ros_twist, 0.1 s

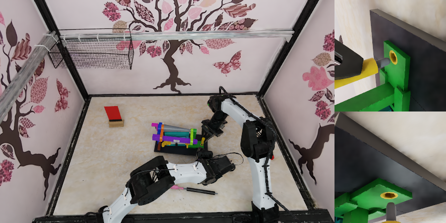R 370 -136 67, -30 40 -87, -80 -60 0, 14. L 302 -105 62, 86 4 -51, -51 9 -86, 25. Camera -126 64 894, 64 -1 -77, -3 -100 0

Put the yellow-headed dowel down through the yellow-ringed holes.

right_twist: {linear: {x: -0.001, y: -0.002, z: -0.006}, angular: {x: 0.00, y: 0.00, z: 0.00}}
right_gripper: {position: 0.000}
left_twist: {linear: {x: 0.000, y: 0.000, z: 0.000}, angular: {x: 0.00, y: 0.00, z: 0.00}}
left_gripper: {position: 0.026}
